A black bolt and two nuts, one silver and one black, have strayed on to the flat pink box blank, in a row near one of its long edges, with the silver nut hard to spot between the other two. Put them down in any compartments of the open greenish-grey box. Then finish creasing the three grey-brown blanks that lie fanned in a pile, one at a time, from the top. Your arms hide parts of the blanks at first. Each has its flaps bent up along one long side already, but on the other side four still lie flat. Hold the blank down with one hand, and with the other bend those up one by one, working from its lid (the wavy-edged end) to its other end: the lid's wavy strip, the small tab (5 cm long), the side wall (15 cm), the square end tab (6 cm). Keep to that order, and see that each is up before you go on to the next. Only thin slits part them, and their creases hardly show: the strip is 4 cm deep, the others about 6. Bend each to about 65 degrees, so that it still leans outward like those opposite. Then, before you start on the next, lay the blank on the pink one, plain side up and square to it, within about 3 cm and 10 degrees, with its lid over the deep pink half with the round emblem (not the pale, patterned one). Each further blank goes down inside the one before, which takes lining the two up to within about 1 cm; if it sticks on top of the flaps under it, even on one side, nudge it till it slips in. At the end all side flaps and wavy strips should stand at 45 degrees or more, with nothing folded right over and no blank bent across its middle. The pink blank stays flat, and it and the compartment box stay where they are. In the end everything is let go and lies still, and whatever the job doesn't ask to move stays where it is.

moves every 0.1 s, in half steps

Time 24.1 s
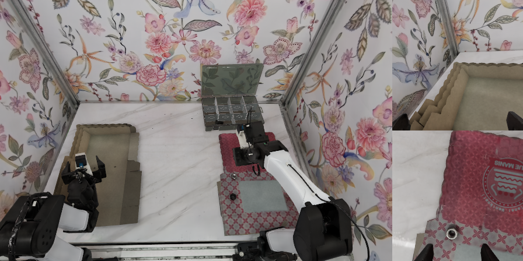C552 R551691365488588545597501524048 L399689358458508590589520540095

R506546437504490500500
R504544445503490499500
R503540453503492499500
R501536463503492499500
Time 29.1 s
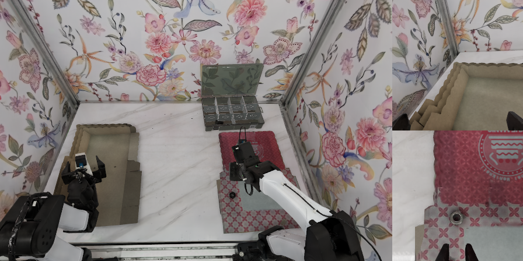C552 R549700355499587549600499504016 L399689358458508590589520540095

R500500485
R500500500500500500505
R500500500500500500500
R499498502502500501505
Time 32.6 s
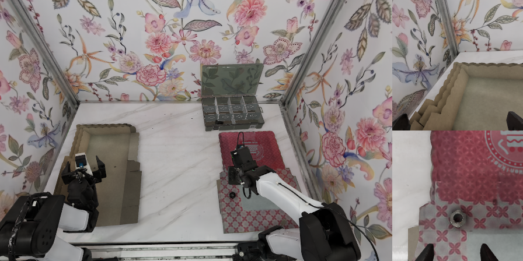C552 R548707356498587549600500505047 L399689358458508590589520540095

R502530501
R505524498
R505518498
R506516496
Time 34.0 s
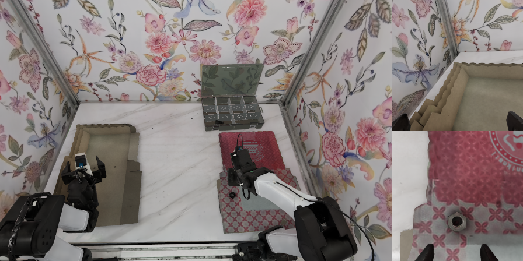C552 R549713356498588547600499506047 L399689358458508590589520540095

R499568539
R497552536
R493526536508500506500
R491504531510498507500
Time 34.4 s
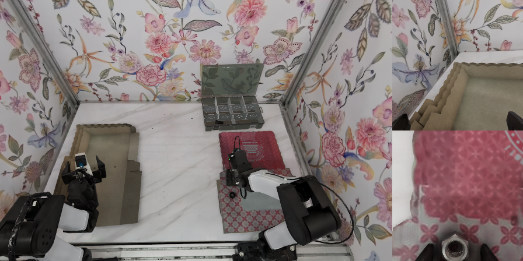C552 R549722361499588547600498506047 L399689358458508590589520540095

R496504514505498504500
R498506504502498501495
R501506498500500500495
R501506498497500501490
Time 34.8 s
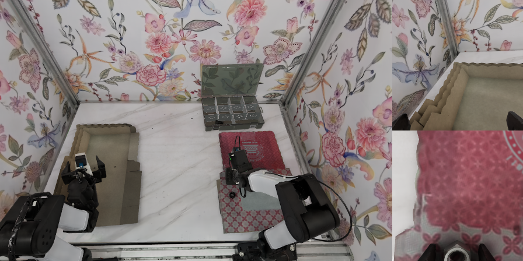C552 R548722362497587549600499507041 L399689358458508590589520540095

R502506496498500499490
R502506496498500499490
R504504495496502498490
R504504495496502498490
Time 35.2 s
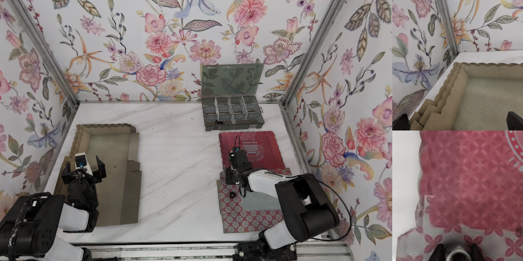C552 R548722362496587549600500507026 L399689358458508590589520540095

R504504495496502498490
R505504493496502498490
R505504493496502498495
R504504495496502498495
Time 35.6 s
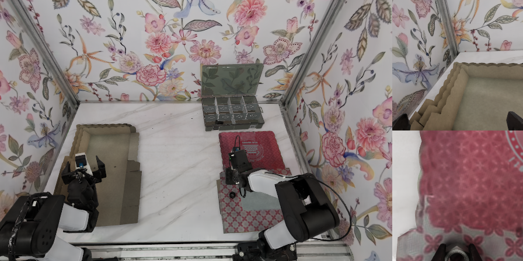C552 R548722362496587549600500507023 L399689358458508590589520540095

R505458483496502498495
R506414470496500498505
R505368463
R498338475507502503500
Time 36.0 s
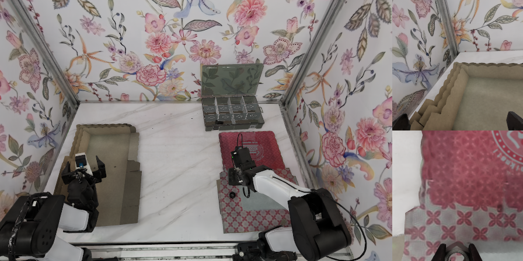C552 R550711358498589546600499507023 L399689358458508590589520540095

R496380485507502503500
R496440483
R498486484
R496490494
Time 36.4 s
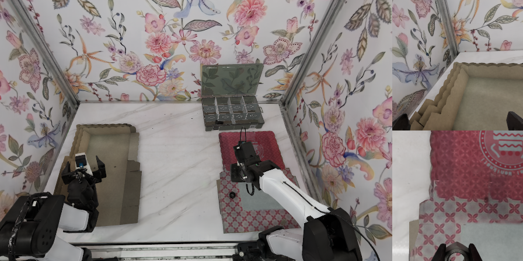C552 R550702355499589545600498506023 L399689358458508590589520540095

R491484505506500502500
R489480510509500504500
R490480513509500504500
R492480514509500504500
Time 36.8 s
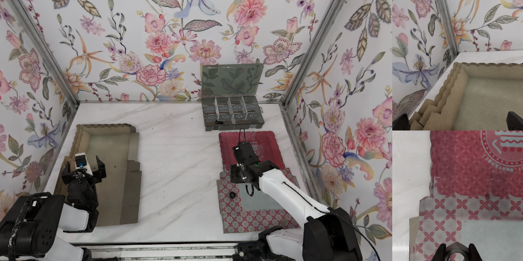C552 R550702354499590545600498506023 L399689358458508590589520540095

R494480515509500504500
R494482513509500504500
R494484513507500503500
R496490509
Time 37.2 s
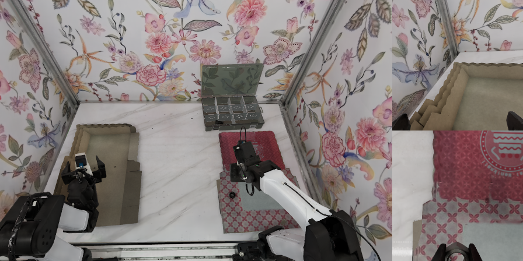C552 R549700355498588547600499506023 L399689358458508590589520540095

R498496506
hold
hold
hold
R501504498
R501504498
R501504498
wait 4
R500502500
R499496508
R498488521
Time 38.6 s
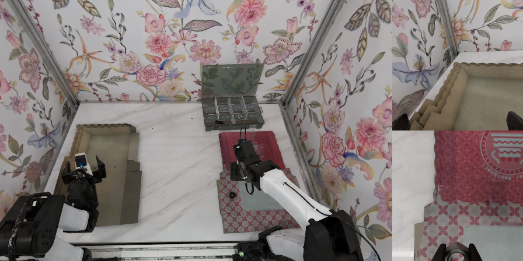C552 R549699356498588548600499506023 L399689358458508590589520540095

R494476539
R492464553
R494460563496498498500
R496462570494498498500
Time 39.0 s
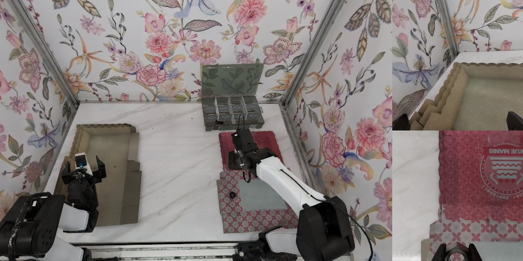C552 R547693367498587550600500505023 L399689358458508590589520540095

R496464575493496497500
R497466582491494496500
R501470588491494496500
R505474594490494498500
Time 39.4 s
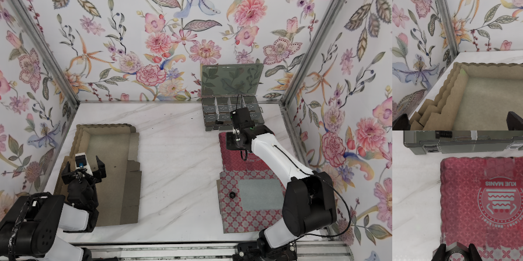C552 R546686384499586550600498504023 L399689358458508590589520540095

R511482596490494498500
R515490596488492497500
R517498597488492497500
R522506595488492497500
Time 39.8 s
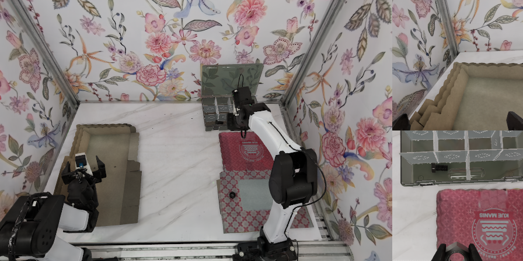C552 R548682403500586550600497505023 L399689358458508590589520540095

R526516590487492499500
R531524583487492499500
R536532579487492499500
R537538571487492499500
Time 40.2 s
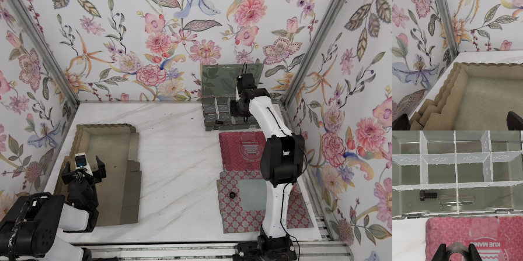C552 R553684421501587550600496505023 L399689358458508590589520540095

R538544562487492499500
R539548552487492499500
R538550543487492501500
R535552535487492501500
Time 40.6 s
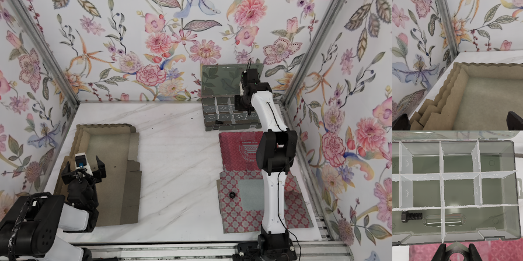C552 R560689433501587549600495506023 L399689358458508590589520540095

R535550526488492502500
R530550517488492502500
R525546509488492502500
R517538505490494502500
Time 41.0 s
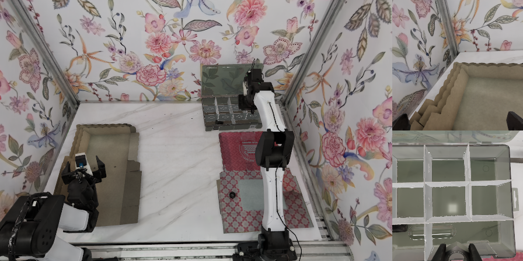C552 R565693438501588548600495507023 L399689358458508590589520540095

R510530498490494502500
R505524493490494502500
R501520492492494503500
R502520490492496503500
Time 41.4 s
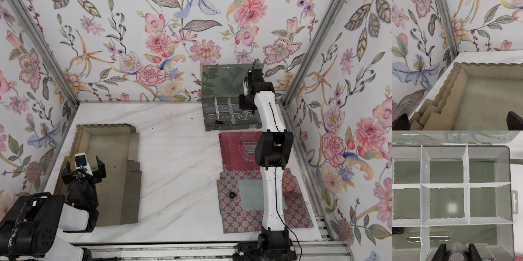C552 R565694439501588548600495508023 L399689358458508590589520540095

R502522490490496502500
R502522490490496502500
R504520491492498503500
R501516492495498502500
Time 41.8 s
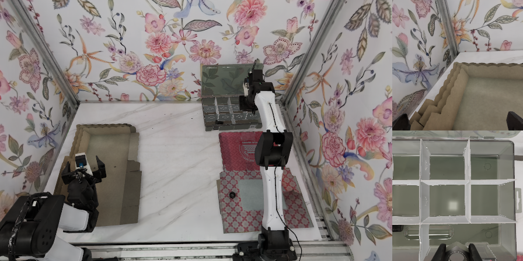C552 R566696438500589545600496509023 L399689358458508590589520540095

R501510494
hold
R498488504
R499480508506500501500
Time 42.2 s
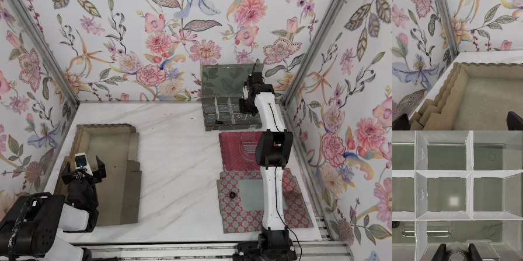C552 R566700436499591542600497509023 L399689358458508590589520540095

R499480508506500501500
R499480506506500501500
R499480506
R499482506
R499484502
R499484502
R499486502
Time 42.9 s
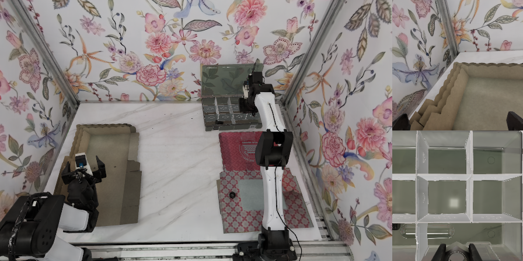C552 R566699437499590543600497509023 L399689358458508590589520540095

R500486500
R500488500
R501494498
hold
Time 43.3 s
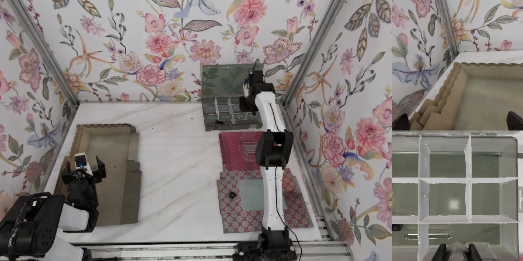C552 R566697438499589545600497509023 L399689358458508590589520540095

R499504497
R499504497
R501532498
R501564498501500498500
R502580501
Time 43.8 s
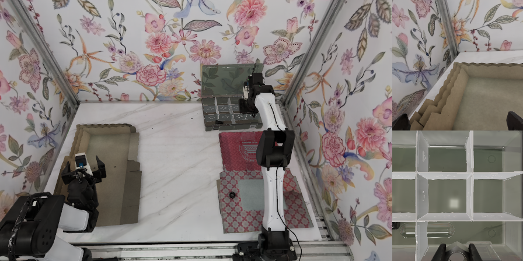C552 R566702435499590543600497510023 L399689358458508590589520540095

R500592509
R502588520509500500500
R501584518509500500500
R502554516509500500500
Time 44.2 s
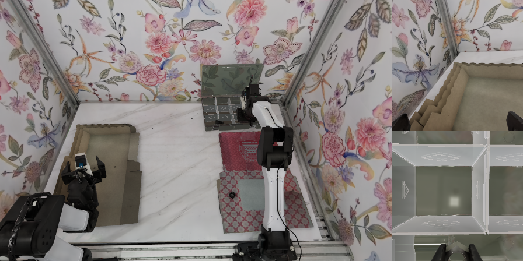C552 R566715435499590543600497510023 L399689358458508590589520540095

R502526516509500500500
R503512514507500499514
R502516505503500499508
R503518499
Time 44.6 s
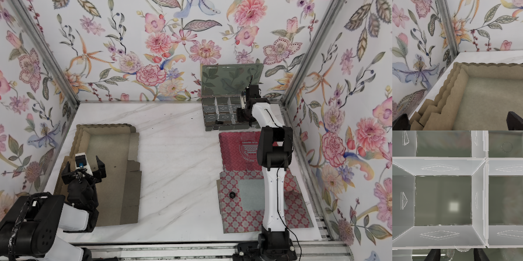C552 R565715437498588547600497509033 L399689358458508590589520540095

R502520496
R502520494
R502516496
R502512496
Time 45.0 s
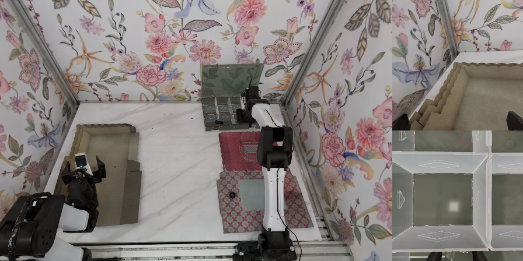C552 R565716437498589546599497510031 L399689358458508590589520540095

R503466499
R501422498
R503380499
R503356499
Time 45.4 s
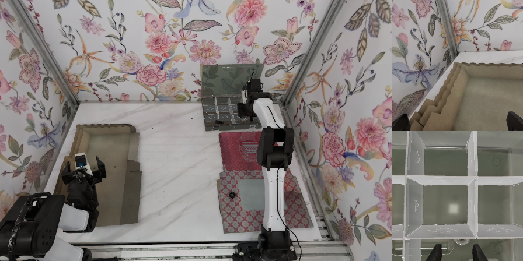C552 R565702440498586550599496510031 L399689358458508590589520540095

R502410486494502499500
R501486472483502499500
R503564464470502498500
R501578468472500499500
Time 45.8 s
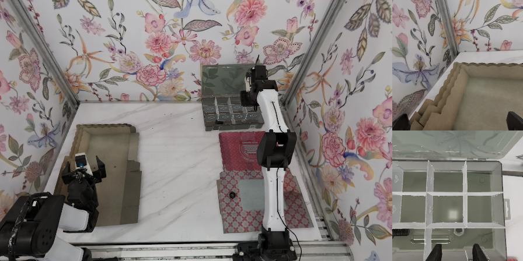C552 R565689440498585552599496509031 L399689358458508590589520540095

R502560481480500500500
R500544489487500501500
R501532494489500500500
R501522498494502499500
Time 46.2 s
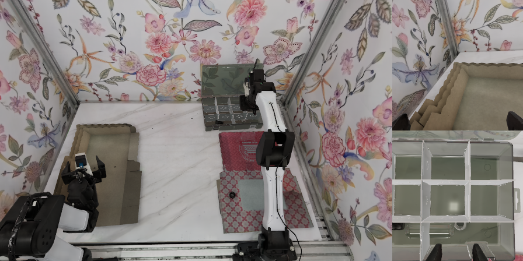C552 R566695438499589546599497510031 L399689358458508590589520540095

R502506501
R500494500
R499490502
R499490502
R499490502
R499490502
R499490502
R499492502
R499492502
R499492502
R498490499
R493484495
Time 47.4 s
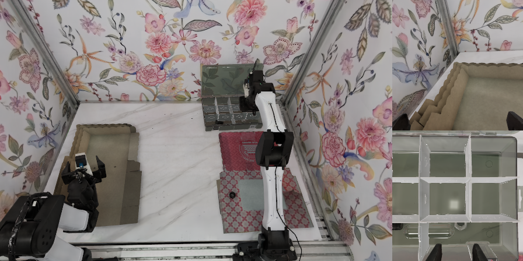C552 R566697437499589545600497509031 L399689358458508590589520540095

R484476487
R475462476503498499500
R468444469504496500500
R453428462508494501500
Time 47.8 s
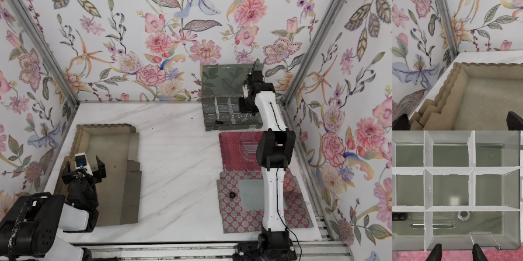C552 R563694433499590543600497510031 L399689358458508590589520540095

R445424450508494501500
R444428439506496501500
R444432428506496501500
R445436415506496501500
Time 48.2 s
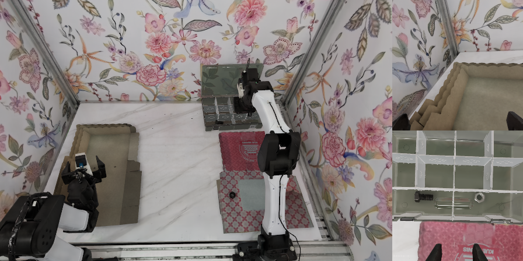C552 R554684422496590544599498513031 L399689358458508590589520540095

R448440403
R452444394506496501500
R455450387506496501500
R462464377504496502500
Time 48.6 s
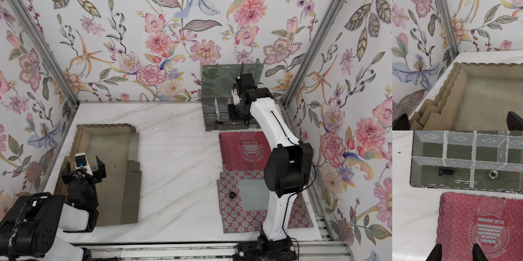C552 R546675403494589544599498516031 L399689358458508590589520540095

R469478371
R477490368504498502500
R484504367504496502500
R492514368506496501500
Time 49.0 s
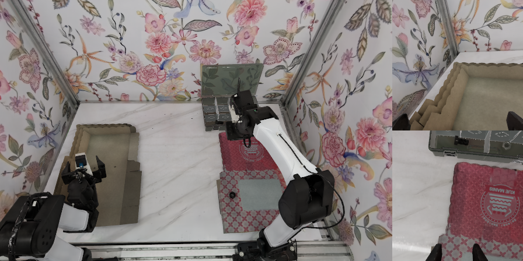C552 R543674379492589544598499520031 L399689358458508590589520540095

R497526372506496501500
R502536379
R507546388504498502500
R512554396504498502500
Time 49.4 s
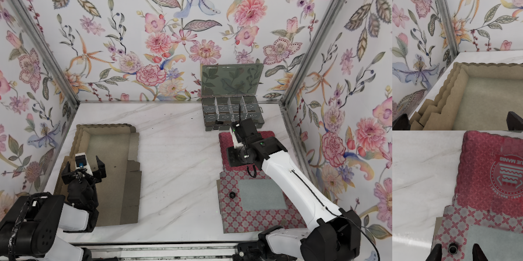C552 R543679357490589545597499523031 L399689358458508590589520540095

R515562404
R516566413503498499500
R515566426503498499500
R514564437
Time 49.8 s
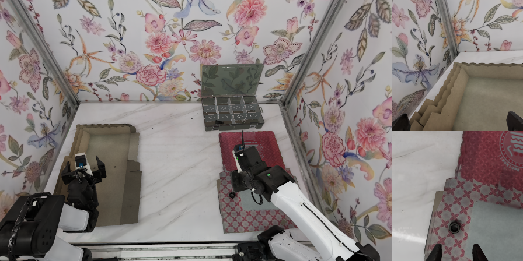C552 R546689341488588546597500525031 L399689358458508590589520540095

R514560447503498499500
R514556458
R512548468
R510538478
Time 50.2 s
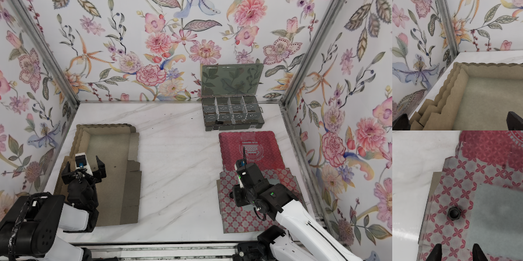C552 R548697333487588546596500527031 L399689358458508590589520540095

R506526487
R503516497
R502510501
R502510501
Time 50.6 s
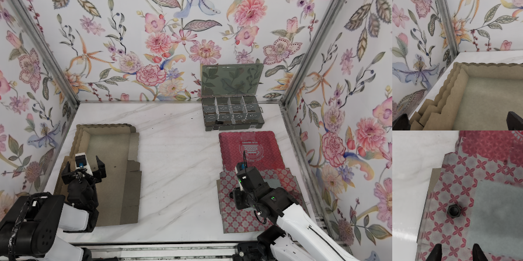C552 R548699332487587547597500526031 L399689358458508590589520540095

R502510501
R503510499
R503510499
R502506501
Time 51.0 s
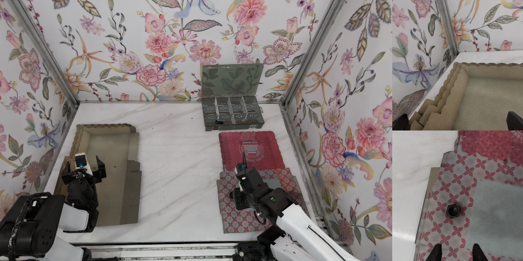C552 R548700332488588547597499526031 L399689358458508590589520540095

hold
hold
hold
hold
hold
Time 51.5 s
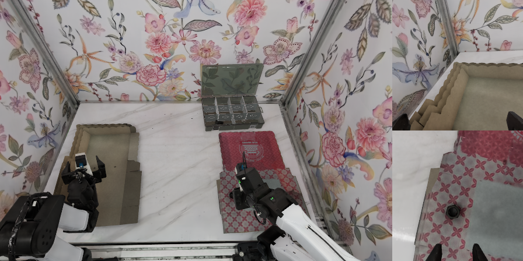C552 R549700332488587547597499526031 L399689358458508590589520540095

R494524504500512500516
R487546510500526500516
R483566514500540500509
R484566521503550503500
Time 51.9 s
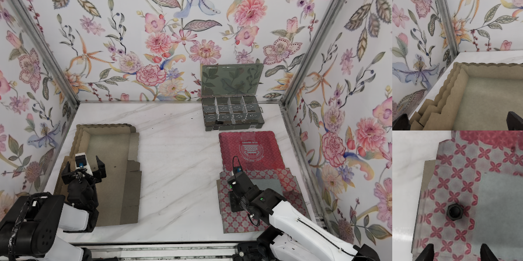C552 R547709332495589545598496518047 L399689358458508590589520540095

R488562538508546506500
R489562550511540509500
R489544550513528510500
R490530544513518510500
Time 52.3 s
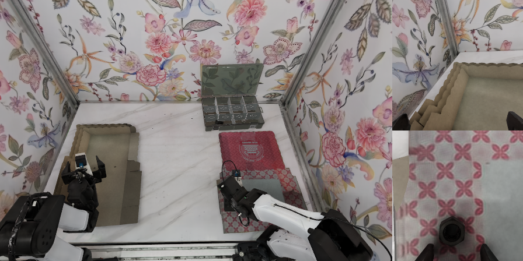C552 R546720335503590544600495502047 L399689358458508590589520540095

R490516539514510508500
R494506528510506507500
R499504517506504502500
R506504507502504501495
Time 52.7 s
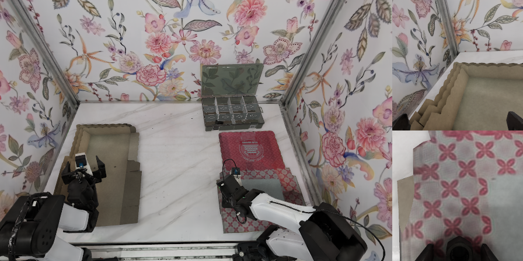C552 R544721339501587549600499499046 L399689358458508590589520540095

R506502502501502498495
R506504501499502497490
R506504501499502497490
R507504499499502497490
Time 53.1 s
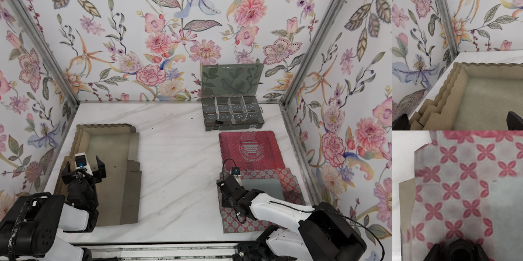C552 R544722339501587550600500499033 L399689358458508590589520540095

R507502499497502497490
R508502497497502497490
R506502496497500497490
R506502496497500497490
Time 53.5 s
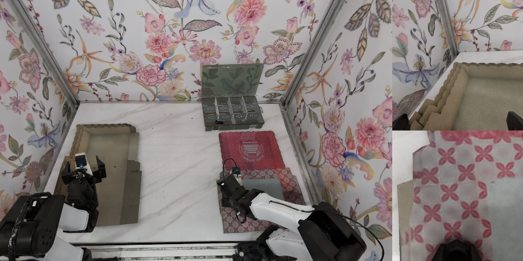C552 R544722340501587550600500498023 L399689358458508590589520540095

R504502495497500497490
R504502495496500498495
R504502495496500498495
R503456484498500499495
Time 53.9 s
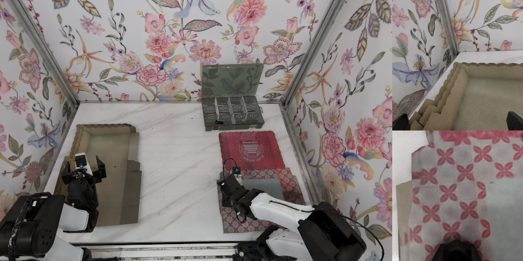C552 R545722340501587550600500498023 L399689358458508590589520540095

R501410472498500499505
R497368466
R491350466
R501402468
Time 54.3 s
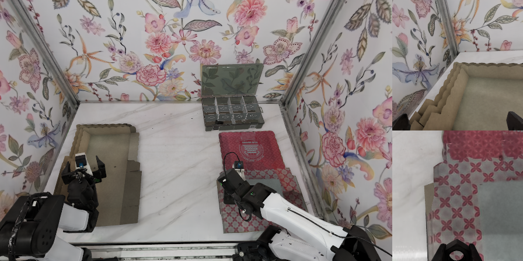C552 R543702336500586551600501499023 L399689358458508590589520540095

R512460472493504495500
R515498480493504495500
R503498493
R493492501
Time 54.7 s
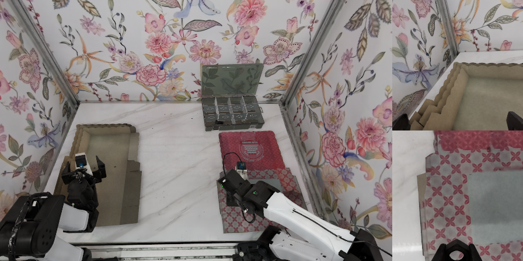C552 R546700333505588546600495498023 L399689358458508590589520540095

R489490506506500507500
R488490508506500507500
R488490508506500507500
R491490507507500505500
